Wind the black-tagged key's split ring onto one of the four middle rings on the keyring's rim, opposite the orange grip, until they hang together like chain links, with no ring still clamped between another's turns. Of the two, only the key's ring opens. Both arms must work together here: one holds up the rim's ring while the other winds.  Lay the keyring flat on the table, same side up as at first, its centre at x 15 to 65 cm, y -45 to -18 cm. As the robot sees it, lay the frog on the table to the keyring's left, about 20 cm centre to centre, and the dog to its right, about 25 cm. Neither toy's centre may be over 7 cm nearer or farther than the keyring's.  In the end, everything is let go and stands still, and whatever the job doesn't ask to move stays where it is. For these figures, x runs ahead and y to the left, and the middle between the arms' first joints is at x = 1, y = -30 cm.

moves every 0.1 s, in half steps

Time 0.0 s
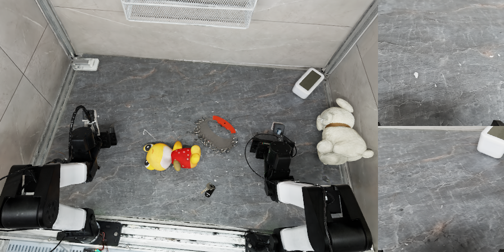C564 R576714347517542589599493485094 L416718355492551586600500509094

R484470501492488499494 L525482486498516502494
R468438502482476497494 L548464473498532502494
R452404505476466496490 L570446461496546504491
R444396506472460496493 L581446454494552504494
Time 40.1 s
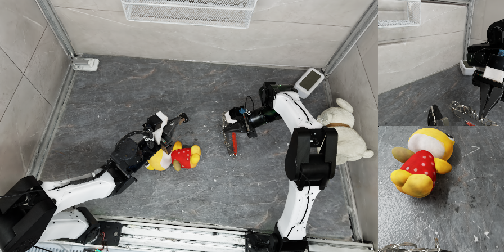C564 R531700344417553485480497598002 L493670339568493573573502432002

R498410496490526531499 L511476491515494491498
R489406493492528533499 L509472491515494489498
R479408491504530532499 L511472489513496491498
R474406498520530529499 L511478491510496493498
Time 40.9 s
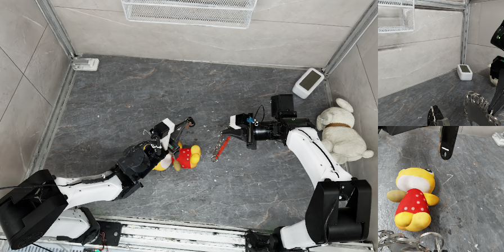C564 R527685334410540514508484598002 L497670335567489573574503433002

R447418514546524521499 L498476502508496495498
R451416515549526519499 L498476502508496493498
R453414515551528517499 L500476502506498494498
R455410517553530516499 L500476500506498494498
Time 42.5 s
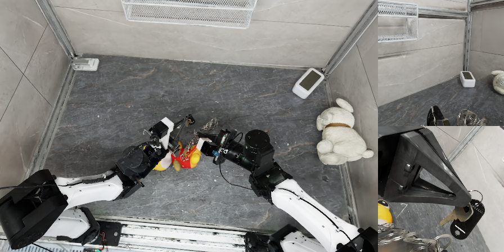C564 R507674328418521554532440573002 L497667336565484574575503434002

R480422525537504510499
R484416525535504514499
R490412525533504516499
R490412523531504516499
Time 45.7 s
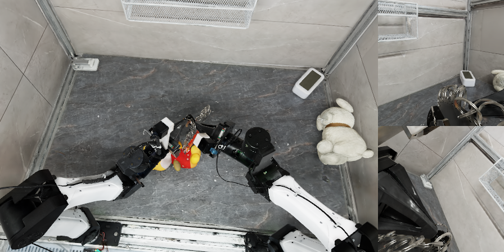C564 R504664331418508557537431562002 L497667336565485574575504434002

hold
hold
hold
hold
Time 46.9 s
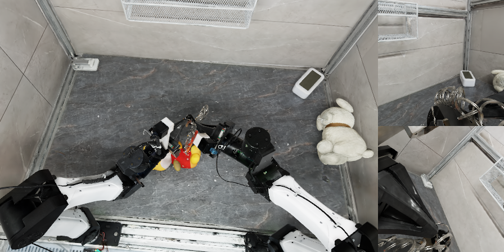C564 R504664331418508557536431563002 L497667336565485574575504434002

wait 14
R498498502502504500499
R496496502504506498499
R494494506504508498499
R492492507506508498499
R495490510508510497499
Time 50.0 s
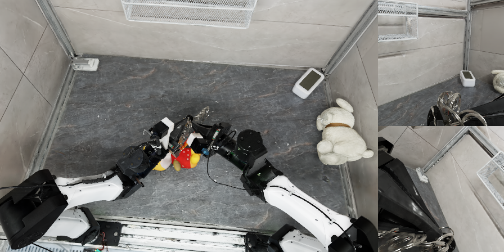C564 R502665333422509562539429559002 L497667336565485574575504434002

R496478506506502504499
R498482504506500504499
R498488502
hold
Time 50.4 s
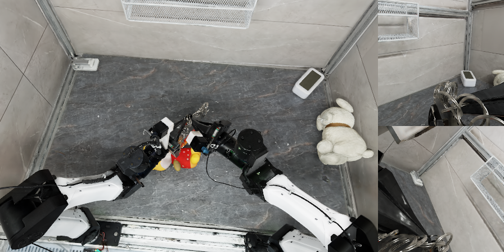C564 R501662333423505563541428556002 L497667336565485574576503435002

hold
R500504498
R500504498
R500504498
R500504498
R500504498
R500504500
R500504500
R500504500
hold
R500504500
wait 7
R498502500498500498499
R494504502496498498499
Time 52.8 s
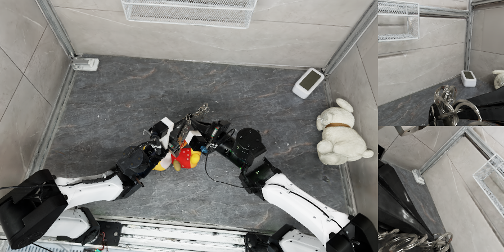C564 R501664334423507563540428557002 L497667336565485575576503435002

R496492498
R496494498
R496494498
R498496498
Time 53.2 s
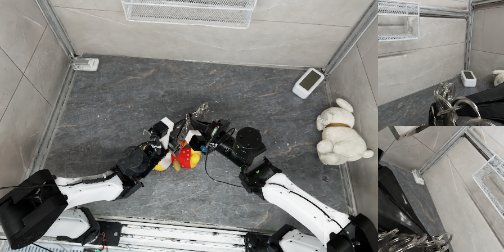C564 R501663334423507563540428557002 L497667336565485575576503435002

hold
hold
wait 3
R496498500
R494500502
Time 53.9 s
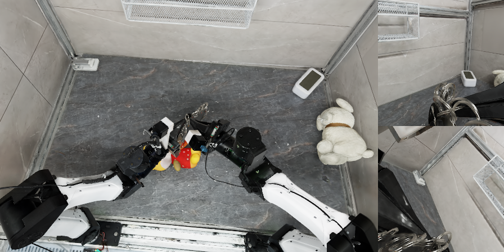C564 R501663334422507562540429558002 L497667336565485575576503435002

R494500502
R496502502
R496502502
R496502502
hold
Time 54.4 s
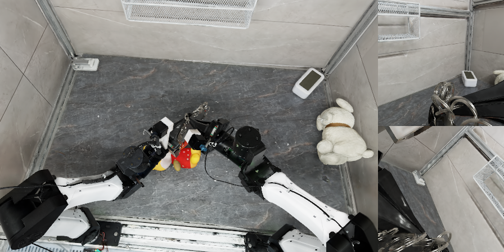C564 R500663334422507563540429558002 L497667336564485575576503435002

hold
hold
hold
hold
R498500498494500504499
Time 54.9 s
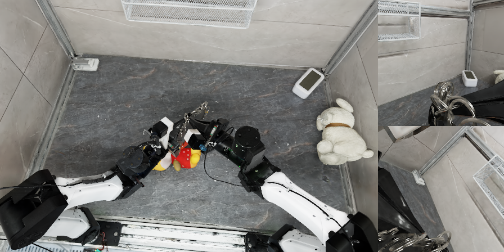C564 R500663334423507563540429558002 L497667336564485575576503435002

R498500500489500509499
R498500500483500511499
R498500500481500511499
R498500500485500509499
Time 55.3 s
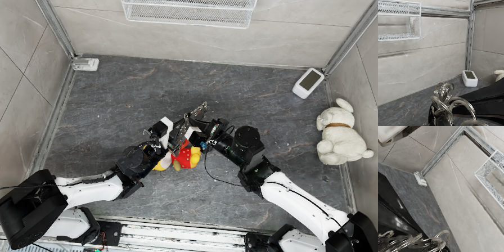C564 R500663335423507563544435562002 L497667336564485575576503436002

R498500498488500505499 L504500498
R498500498494500502499 L504500498
L504500498
L504500498
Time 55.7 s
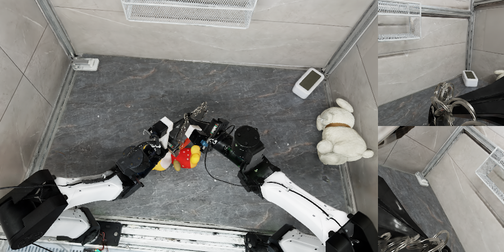C564 R500663335423508563545437563002 L496667336564485575576503436002

L504500498
L504500498
L504500498
L504500498
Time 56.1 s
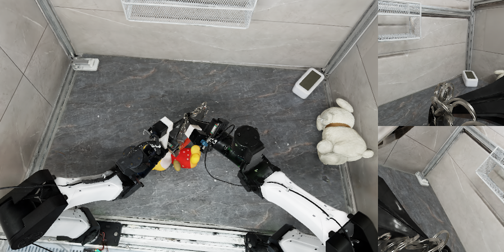C564 R500663335423508563546438564002 L496667336564485575577503436002

R498502496 L504500498
R498502496 L504500498
R498502496 L504500498
R498502496 L504500498
R498502496 L504500498
R498502496 L504500498
R498502496 L504500498
R498502496 L504500498
R498502496 L504500498
R500500496492498503499 L504500498
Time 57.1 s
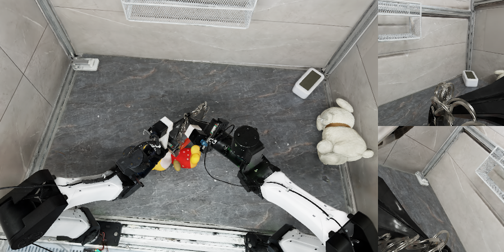C564 R500663335423508563546438564002 L496667336564485575577503436002

R500500498484500507499 L504500498
R500500500479500511499 L504500498
R502498500477500514499 L506500498
R504498502471500516499 L506500496
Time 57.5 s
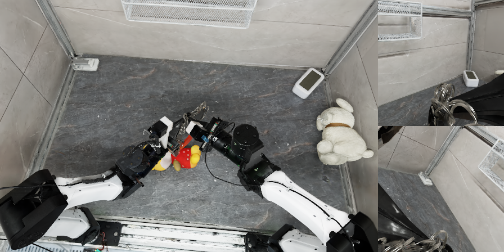C564 R500663335423510563549446569002 L496667337564485576577503436002

R504498502465500518499 L506500496
R506498504461500521499 L506500496
R506498504459500521499 L508500495
R508500503459502521499 L508500495
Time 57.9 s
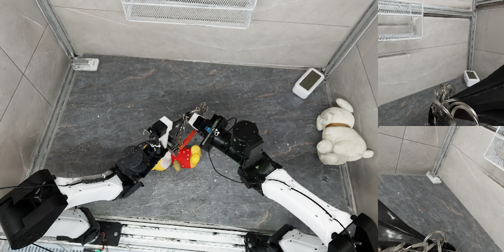C564 R500663335423514562554464576002 L496667337563485576577503436002

R508500503459502521499 L508500495
R508500503471502516499 L508500493
R508500503481500511499 L508500493
R508500503490500507499 L508500495
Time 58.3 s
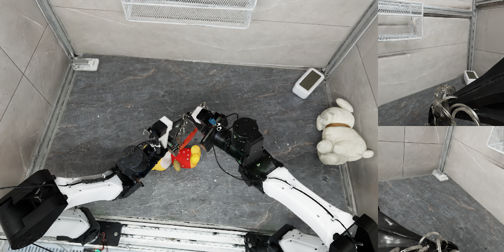C564 R500663336422517561557480579002 L496667337563485576577503436002

R508500503 L508500495
R508500503 L508500495
R508500503 L508500495
R506500504 L506500496
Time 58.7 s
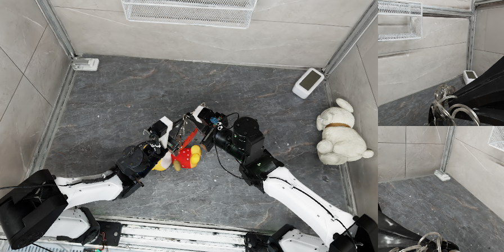C564 R500663336422517560557482580002 L496667337564485576577503436002

R506500504 L506500496
R504498502 L504498496
L504498498
L504498498
R504498500508498495499 L504498498
R506498498516496493499 L504498498
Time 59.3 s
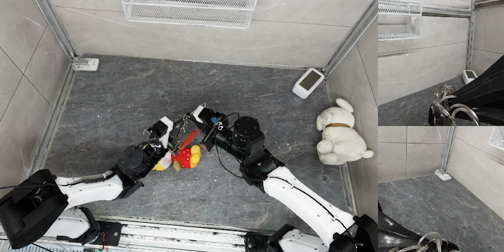C564 R500663335421517559556482581002 L496667337564485576577503436002

R506496494521492489499 L504498498
R505498492527488486499 L502498498
R503498492531488484499
R501498492537486479499
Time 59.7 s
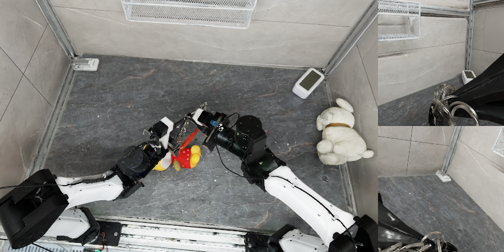C564 R501663335419517556551471581002 L497667336565485575576503435002

R499498492539486477499
R499498492540486475499
R497498492540486473499
R498498494540486473499
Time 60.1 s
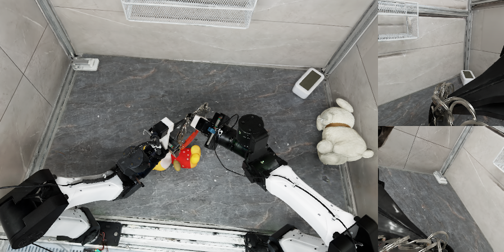C564 R501663335418517554541452577002 L497667336565485574575504434002

R498498494538486471499 L498498502
R498498494538486469499 L496498502
R494498496528488476499 L496498504
R492500499521492483499 L496498504
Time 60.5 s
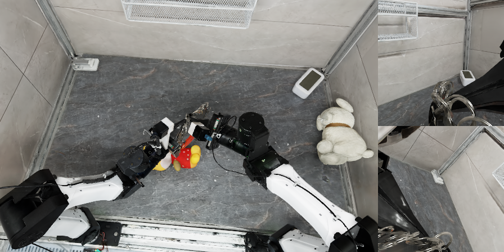C564 R501663335417519553531437571002 L497667336566485574575504434002

R492500499513494491499 L496498504
R492500499510496493499 L496500504
R492500499506496496499 L496500504
R492500499506496498499 L496500504
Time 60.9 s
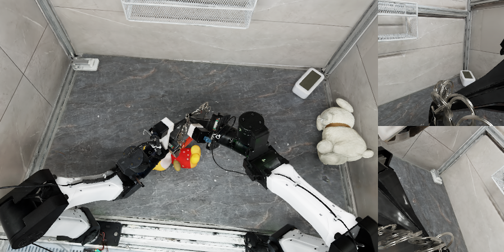C564 R501663335417519552528434569002 L497667336565485574575504434002

R492500499 L496500504
R494500498 L498500502
R494500498
R496500498
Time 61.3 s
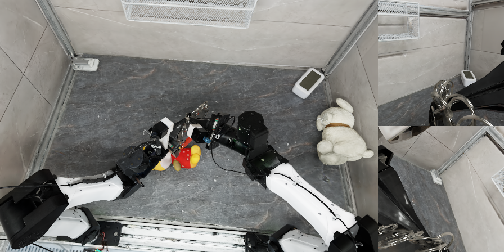C564 R501663335417519552527432568002 L497667336565485575576503435002

R496500498
R496500496
R498500496
R498500496502500500499
R496502494502500498499
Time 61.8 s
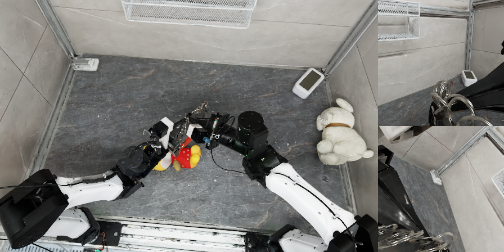C564 R500663335417519552527432568002 L497667336564485575576503435002

R496502494504500498499
R496504494506498496499
R498504494
R498504494
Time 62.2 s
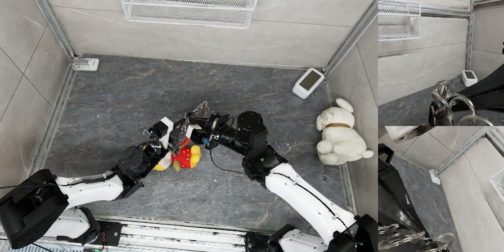C564 R500663335417519552526430566002 L497667336564485575576503435002

R498504494
R498504494
R498504494
R498504494
R498504494
R498504494
R500504494
R499504492
R501502492502500500499
R503502492
R501502492
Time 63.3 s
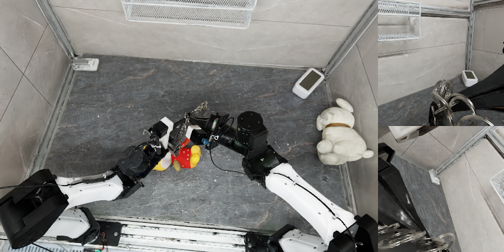C564 R500663335417519552526429566002 L497667336564485575576503436002

R500502494
R500502494
R500502494
R500502494
R500502494
R500502494
R500502494
R500504494
R500502494
R499504492
R499504492
R499506490
R499506488
R499506488
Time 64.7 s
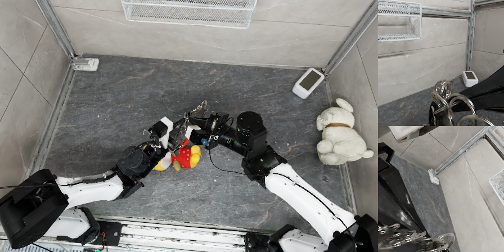C564 R500662335417519553526429565002 L496667336564485575577503436002

R499506488
R499506488
R499506488
R499506488
R501506488 L504500498
R501506488
R499506488
R503506490 L504500498
R505504490 L504500498
R509502489
R511502491500500502499
R515502489 L504500498
R519502487 L504500498
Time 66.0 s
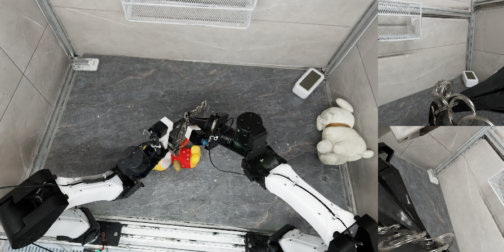C564 R500662335417518553526428565002 L497667336564485575576503436002

R517502487
R513502489
R508502493
R504504496
R504504496
R506504496
R504504496
R506504496
R506504496
R504504496
R504504496
R504504496
R506504496
R508504493
R510504493
R509504491
R513504491
R517502489
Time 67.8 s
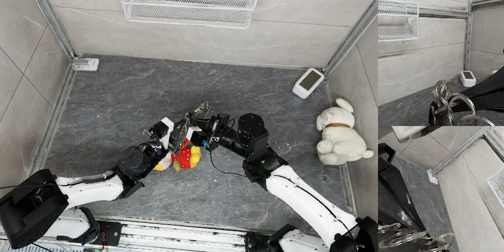C564 R501662334418518554527428564002 L497667336565485574575503434002

R517502489
R515502489 L496500502
R513504491 L494500504
R514506495 L492500505
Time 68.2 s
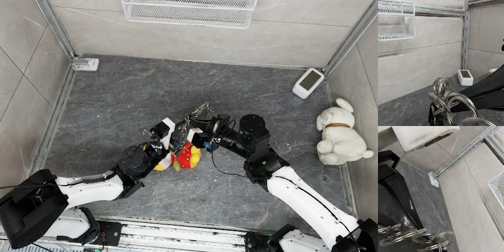C564 R501662333416517552525428565002 L498667335567485573574504433002

R516506499 L492498505
R516506501 L492498505
R516506501 L492498505
R512504503 L490498505
